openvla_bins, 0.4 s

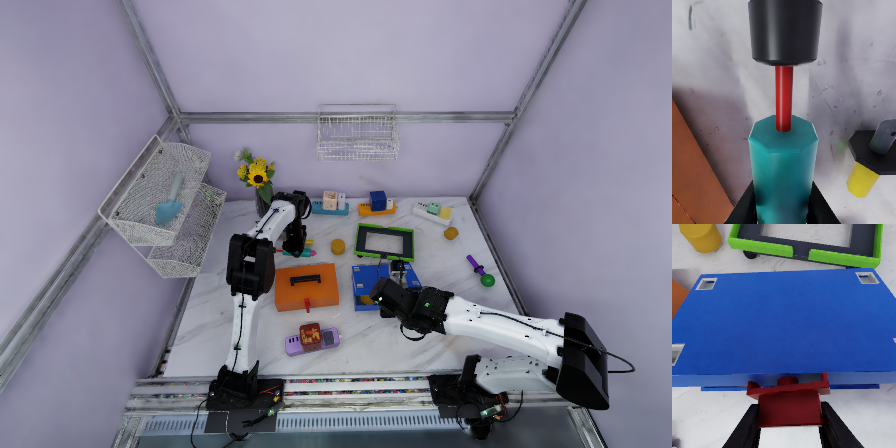R 162 213 801, -5 3 100, 100 -3 5, 40. L -140 97 985, -1 65 76, 8 -75 65, 30. Camera 874, 0 -64 -77

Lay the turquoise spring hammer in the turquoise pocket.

126 103 122 86 132 126 94 128 127 128 128 128 128 42
